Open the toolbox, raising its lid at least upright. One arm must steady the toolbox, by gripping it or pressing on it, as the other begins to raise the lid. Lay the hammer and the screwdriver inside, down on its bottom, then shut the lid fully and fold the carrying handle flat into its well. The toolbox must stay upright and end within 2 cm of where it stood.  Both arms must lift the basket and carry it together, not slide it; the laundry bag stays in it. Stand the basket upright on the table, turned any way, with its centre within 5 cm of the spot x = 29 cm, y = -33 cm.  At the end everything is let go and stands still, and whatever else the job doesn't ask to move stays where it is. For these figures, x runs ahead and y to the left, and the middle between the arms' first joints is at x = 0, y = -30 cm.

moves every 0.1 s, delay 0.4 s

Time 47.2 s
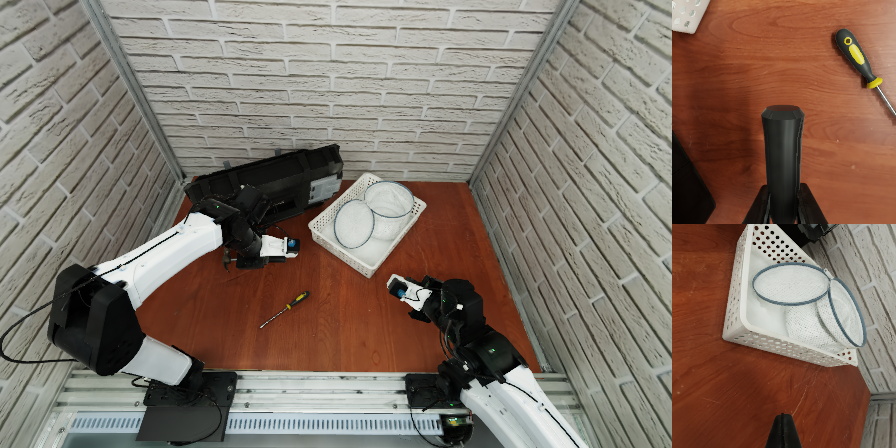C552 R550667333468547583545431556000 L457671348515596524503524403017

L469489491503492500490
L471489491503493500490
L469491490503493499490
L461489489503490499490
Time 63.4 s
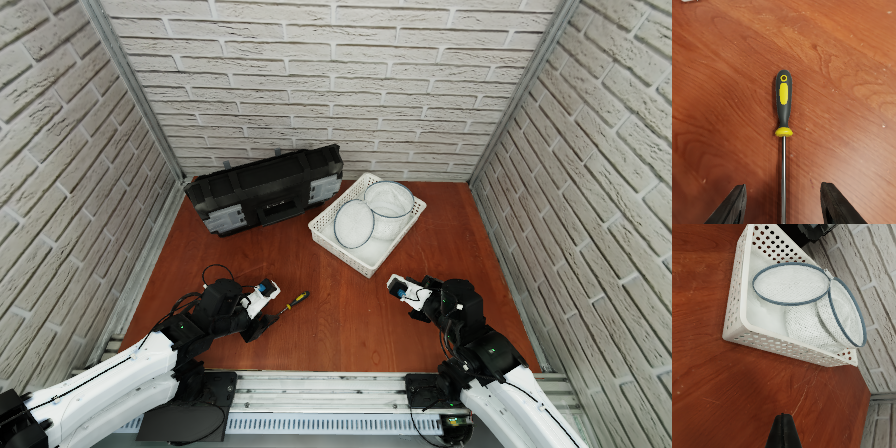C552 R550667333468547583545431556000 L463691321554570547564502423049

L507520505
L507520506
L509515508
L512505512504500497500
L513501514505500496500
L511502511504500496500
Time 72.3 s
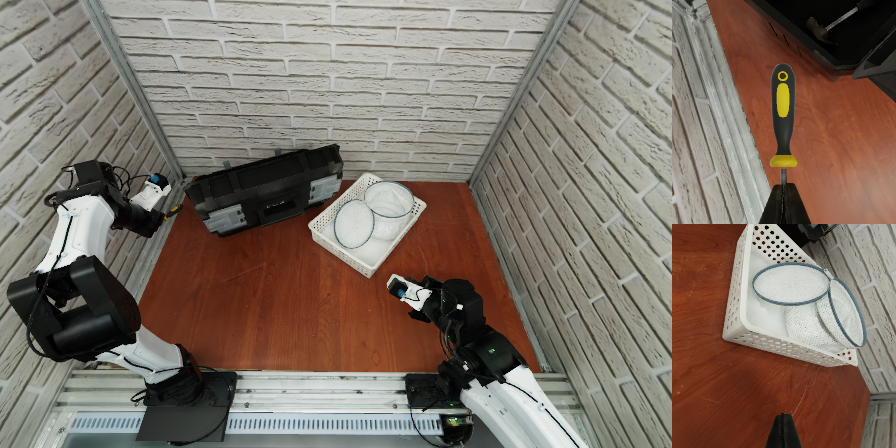C552 R550667333468547583545431556000 L387658370500586551591521464003

L520505546503519500497
L522508544503520499497
L520507537503518499497
L522508536503519499497
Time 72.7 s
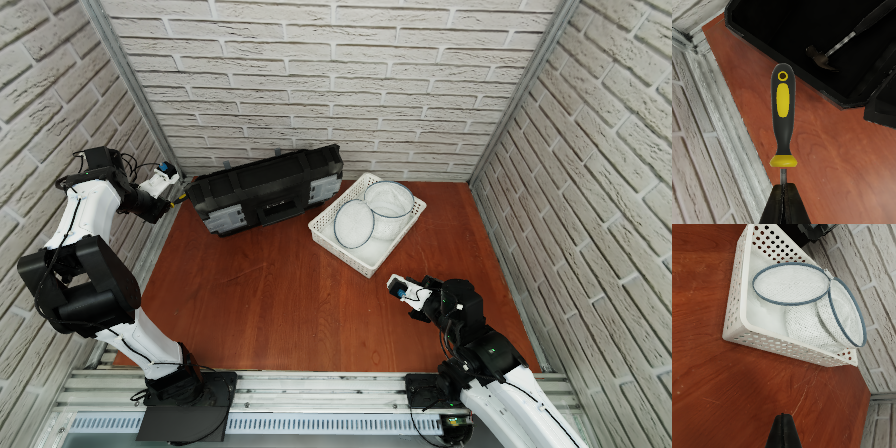C552 R550667333468547583545431556000 L388657381505584554586524455003

L525510536503521499497
L524510531503519499497
L527516530502520499497
L528518530502521499497
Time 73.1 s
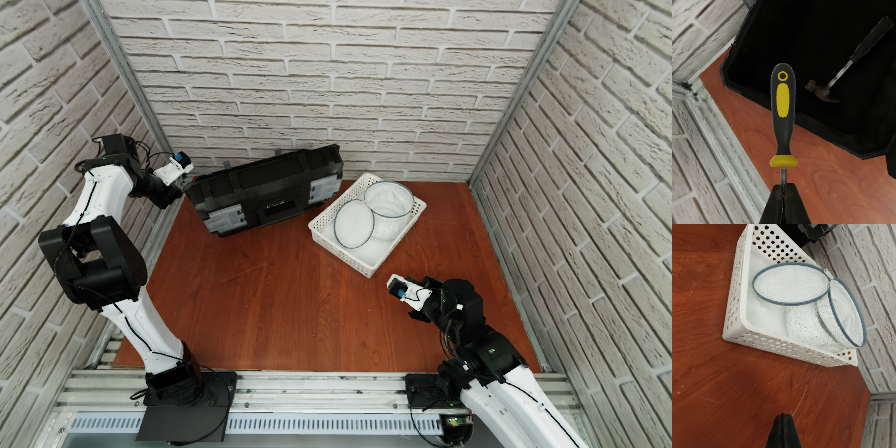C552 R550667333468547583545431556000 L392659395513582556576528441003

L524515527502518498497
L526520527502520498497
L527524525503521498497
L524521521502518498497
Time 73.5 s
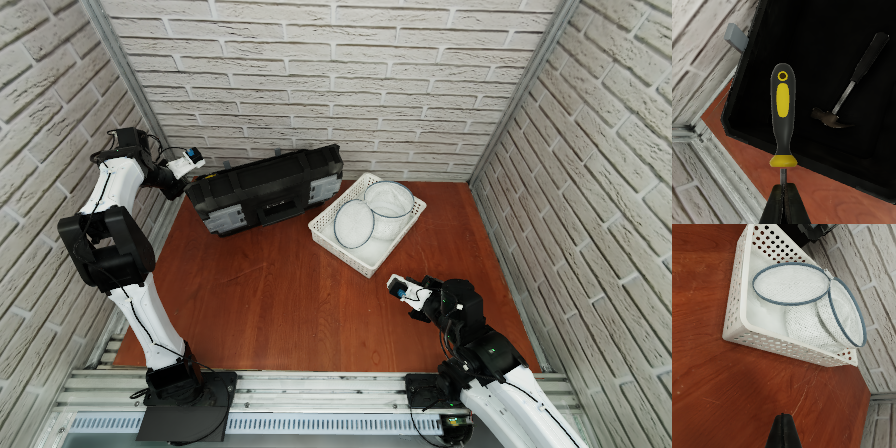C552 R550667333468547583545431556000 L396660406522579557564533430003

L529526520502519498497
L532526522503520499497
L530523518503517499497
L531530516501517499497
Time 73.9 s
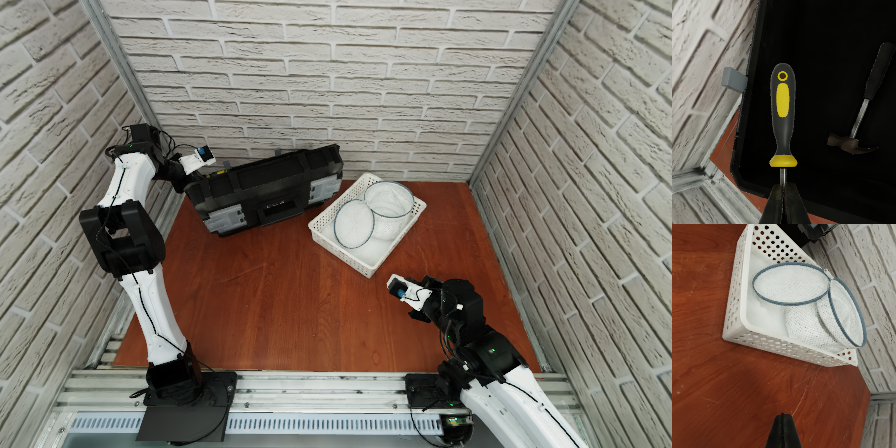C552 R550667333468547583545431556000 L401664417530576557550539422003

L531535514501517499497
L525529512501513498497
L522535506498512498497
L518533504498511498497
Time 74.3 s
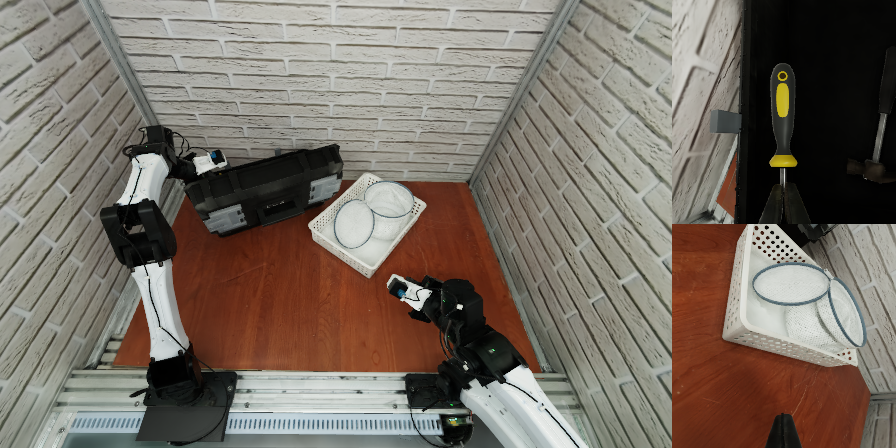C552 R550667333468547583545431556000 L407670424538574556536544418003

L516532505499510498497
L515528500497508498497
L514526497496507497497
L513523498497506497497
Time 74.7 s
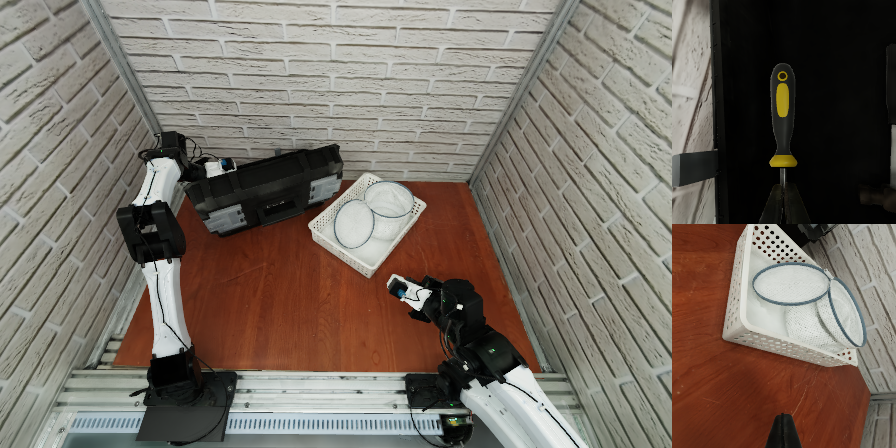C552 R550667333468547583545431556000 L412677428543573553526547415003

L512522497496505497497
L512523496496504497497
L511524496495504497497
L510526495495504497497
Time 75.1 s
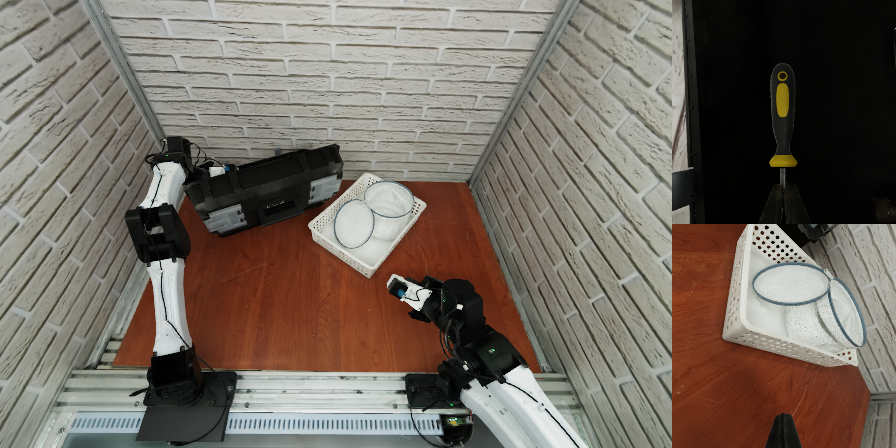C552 R550667333468547583545431556000 L413683430545573552519549415003

L509528495494504497497
L509530494494503497497
L508528494493503497497
L507525492493502497497
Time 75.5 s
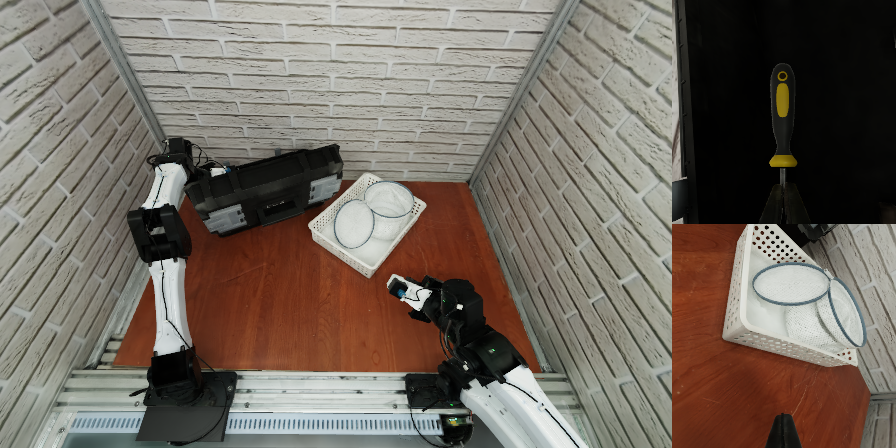C552 R550667333469547583545431556000 L413685431547572552516550415003

L507521493494501497497
L507517492494501497497
L507515492494501497497
L506510493495501497497
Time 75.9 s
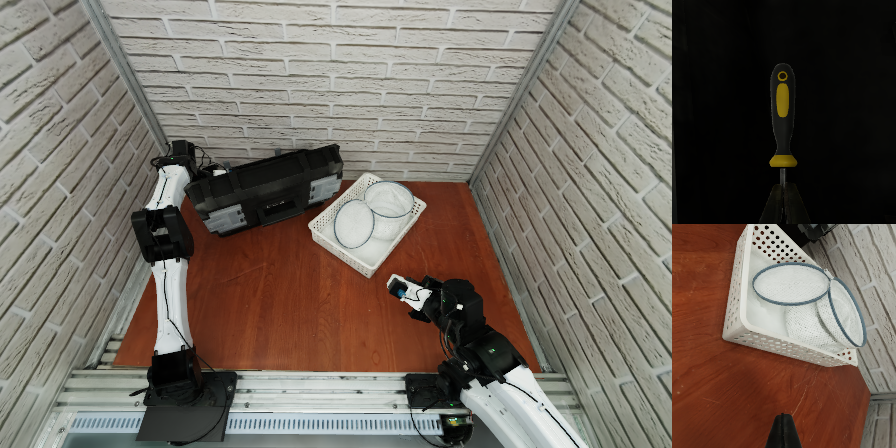C552 R550667333469547583545431556000 L415688432548572550514550415003

L506510494495501497497
L505509495496501498497
L504508496497501498497
L503504498
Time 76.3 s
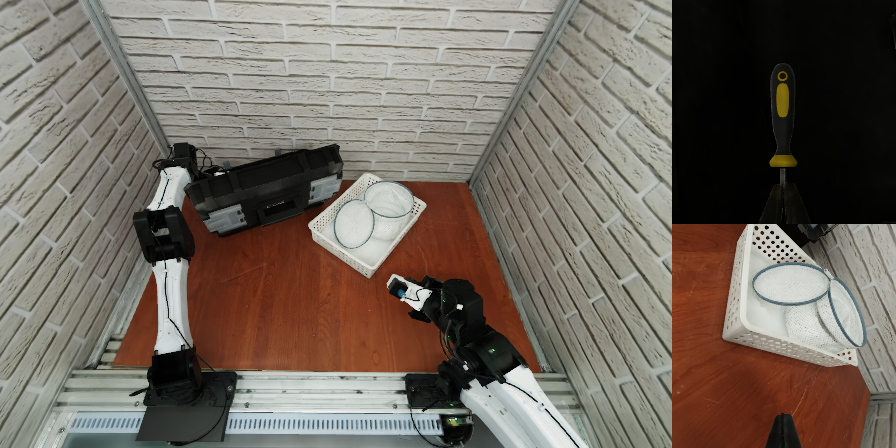C552 R550667333469547583545431556000 L415690431548572549514549414003

L502501499
hold
hold
hold
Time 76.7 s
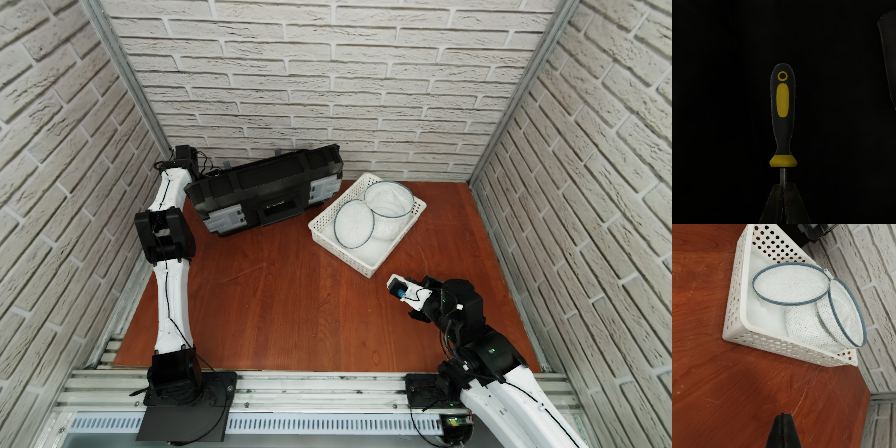C552 R550667333469547583545431556000 L416692430550573546514546412003

L500499501501500500523
L500499501501500500523
L500500501500499501517
hold
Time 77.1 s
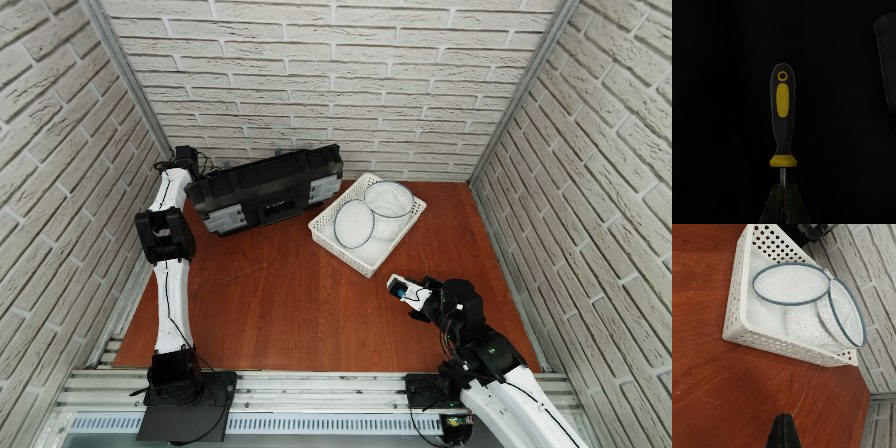C552 R550667333469547583545431556000 L416692430551573545514545412003

hold
L498499500
L497498500
L497497500
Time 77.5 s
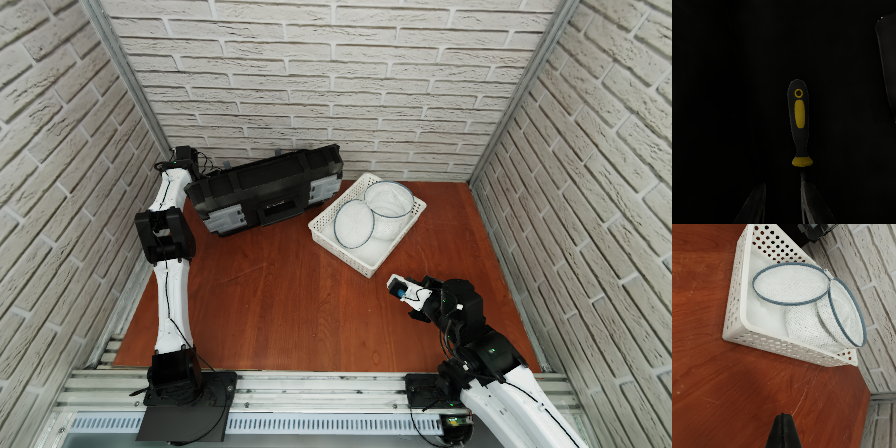C552 R550667333469547583545431556000 L416693430551573546514545412025

L497498500
L498498500
L499497500
L499496501
L499495501
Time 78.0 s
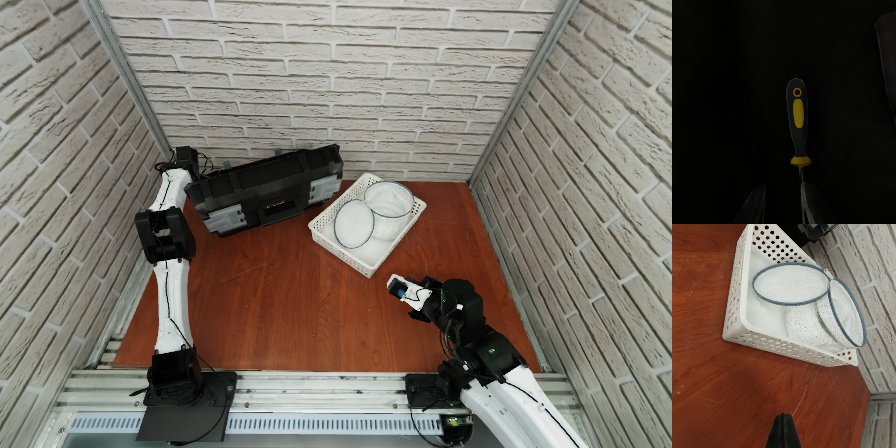C552 R550667333469547583545431556000 L416693430551573545514545412025

L499495501
L500495501
L500495501
L500495501
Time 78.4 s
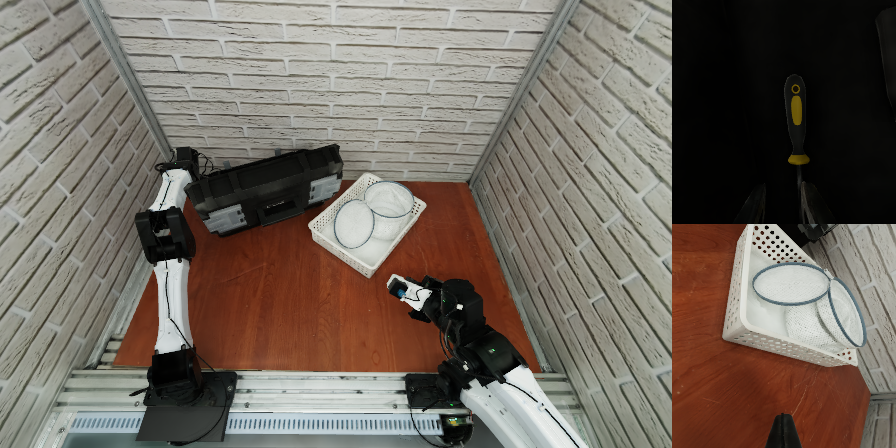C552 R550667333469547583545431556000 L416694430550574545515544412025

L500495501
L500495501
L500495501
L500496500
L500497500
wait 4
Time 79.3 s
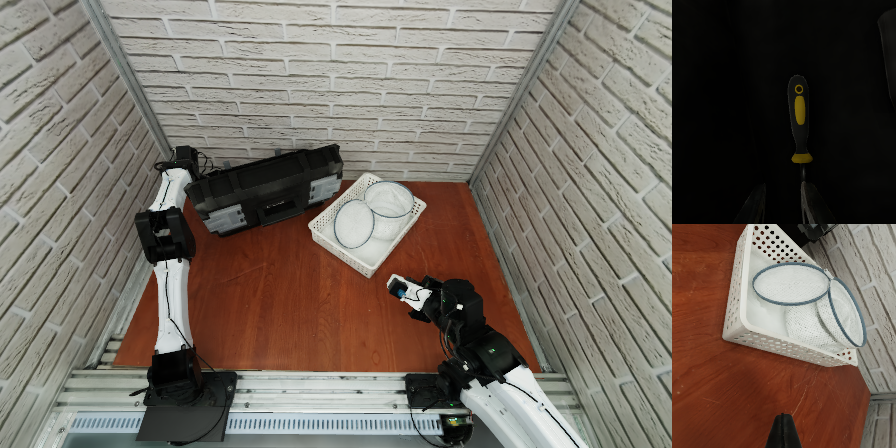C552 R550667333469547583545431556000 L416693430550574546515545412025

L500488500502501500500
L500475499504501500500
L499461499507500501500
L499450499509500501500
L499445498510500502500
L498446499511500502500
L498448494510500502500
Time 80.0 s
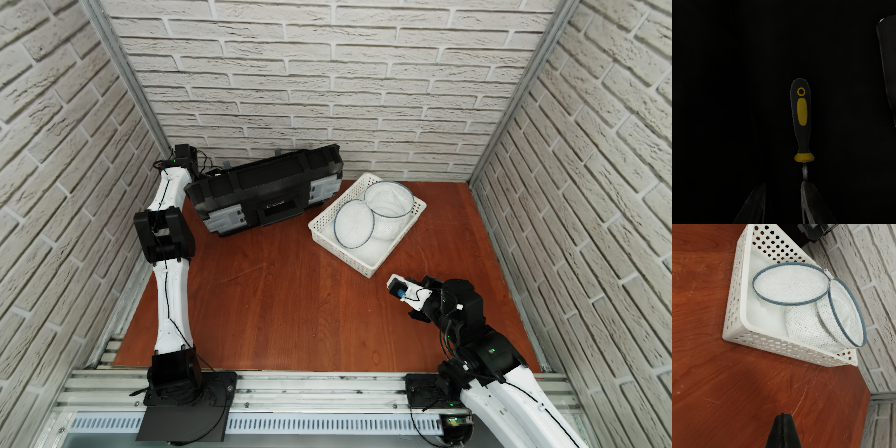C552 R550667333469547583545431556000 L416691430550574546515545412025

L498447492510500502500
L489448480508498501500
L481450470507496501500
L474455459506494500500
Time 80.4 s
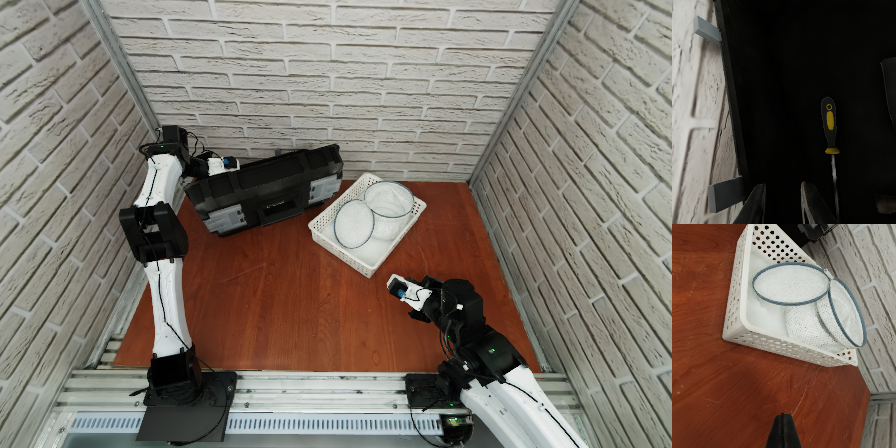C552 R550667333469547583545431556000 L416669429548569555513556418025

L471455458508493501500
L474459456509494501500
L478462456510494501500
L482473460509495501500
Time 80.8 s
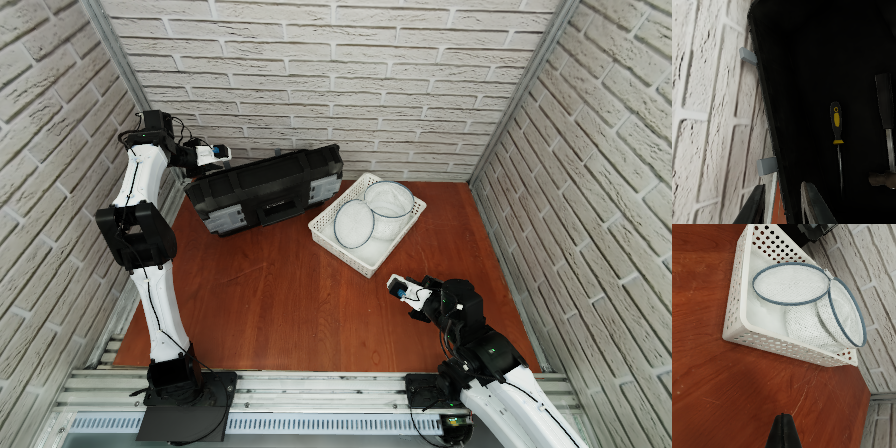C552 R550667333469547583545431556000 L414651420545565561514562423025

L486481464509496501500
L488486469508497500500
L491495481506499500500
L492498480506499501500
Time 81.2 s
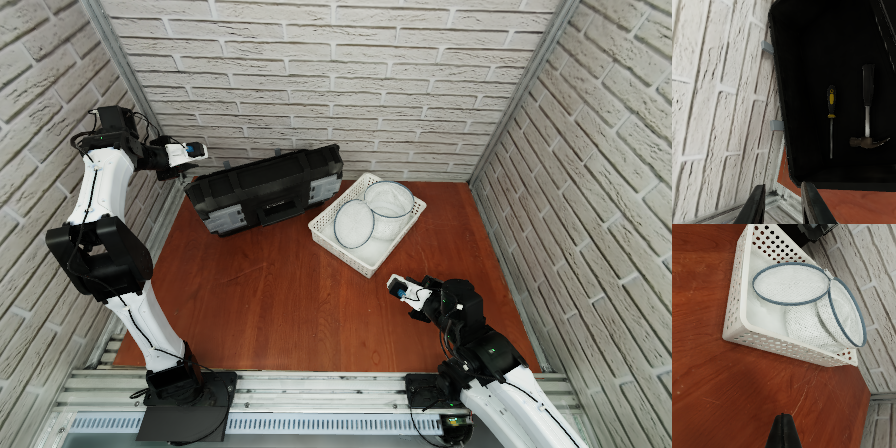C552 R550667333469547583545431556000 L406635403538561570520568430025

L493502475506499501500
L493504465507498502500
L493499476507499502500
L497501477508499503500
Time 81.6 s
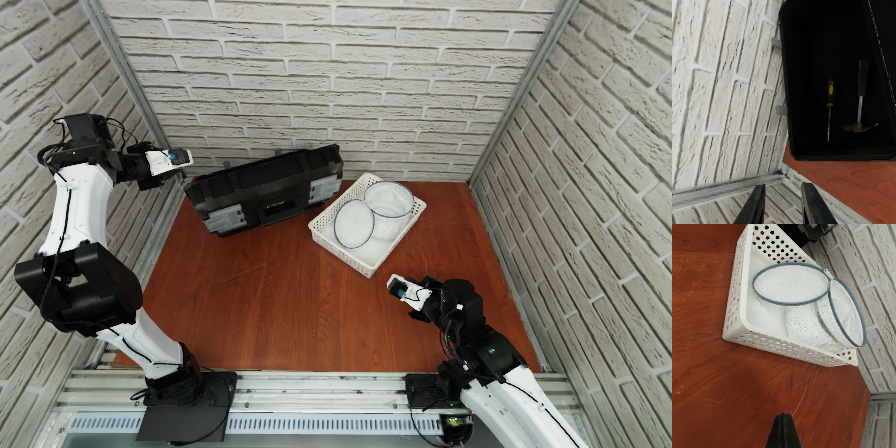C552 R550667333469547583545431556000 L403628391533556576523573436025

L500508477508499503500
L501517468507498503500
L499510478507499503500
L502508480508499504500
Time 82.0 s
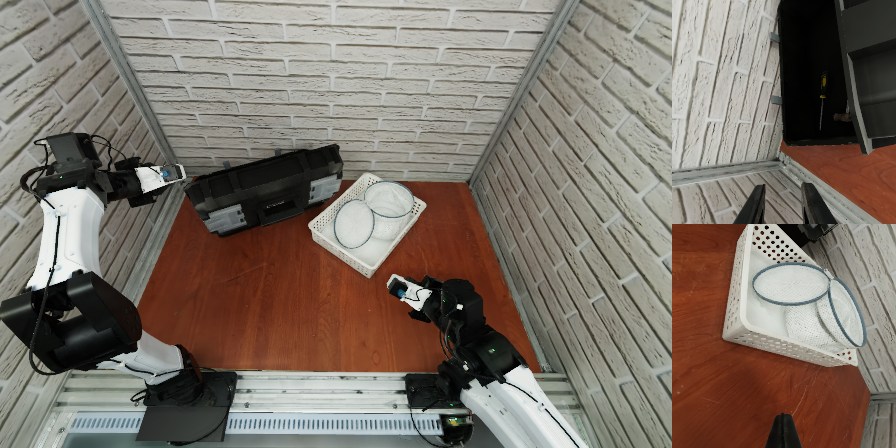C552 R550667333469547583545431556000 L402628379529553580524576440025

L505513480508500504500
L508522472507499504500
L504515481507499503500
L506515484508499504529
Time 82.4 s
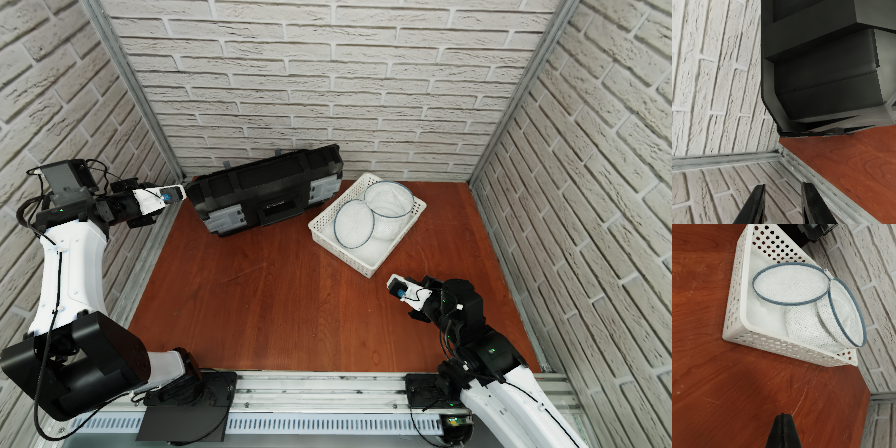C552 R550667333469547583545431556000 L403631368525551583524579444025

L507519485508499504529
L511528478508498504516
L507519485507498503500
L509519491508498504500
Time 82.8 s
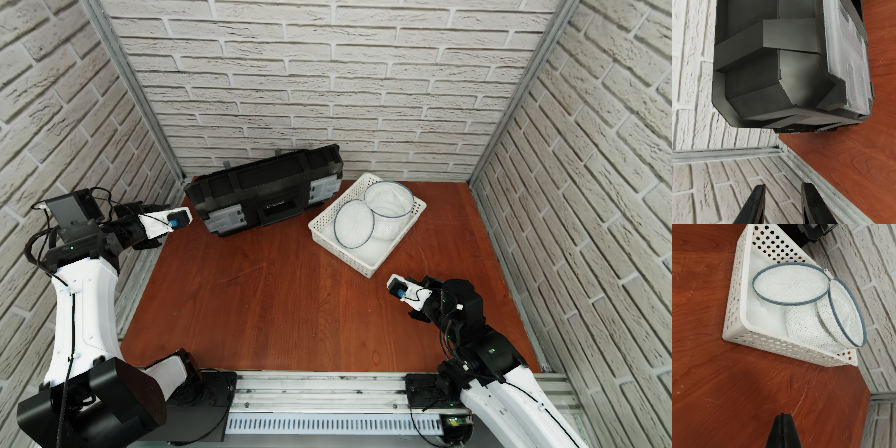C552 R550667333469547583545431556000 L407635358521545587522584451032

L511522494509498504500
L516533492509498504500
L510525496506497503500
L514514506509498504500
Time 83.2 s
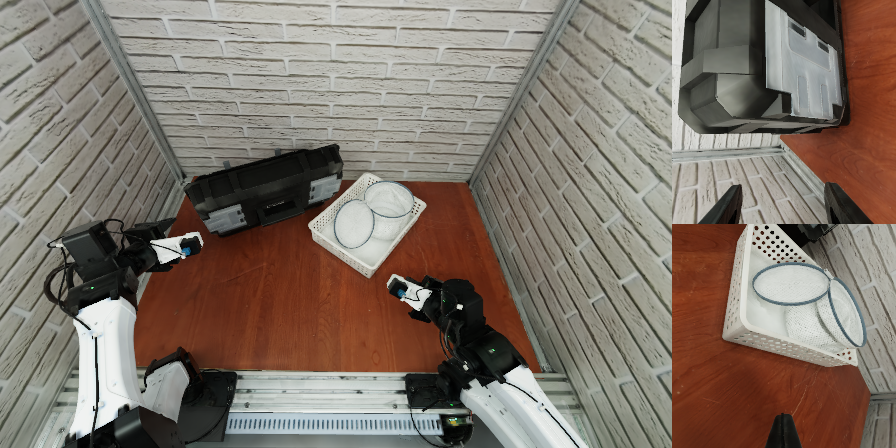C552 R550667333469547583545431556000 L412641349519539590518589458054

L518511515511499504500
L526521517511500504500
L514513514510496503500
L513501517513494503500
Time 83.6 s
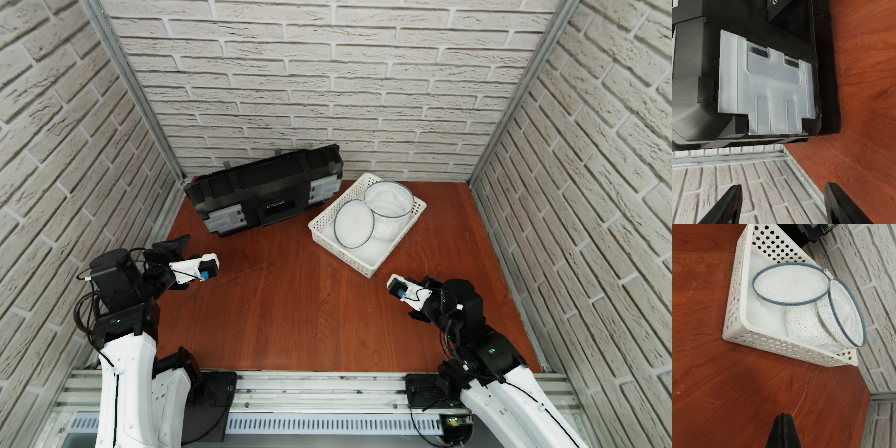C552 R550667333469547583545431556000 L419650344519532593513593465054

L516494521515494503500
L527499523515496502500
L517500519511495501500
L515494518513493501500
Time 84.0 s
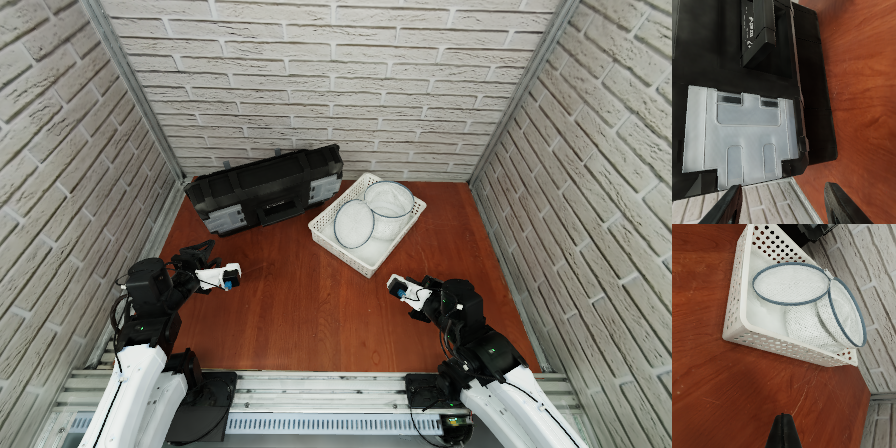C552 R550667333469547583545431556000 L430658346525529592507595468054

L518485518516492500500
L528486517517495500500
L520489515514494500500
L511486515514492499500
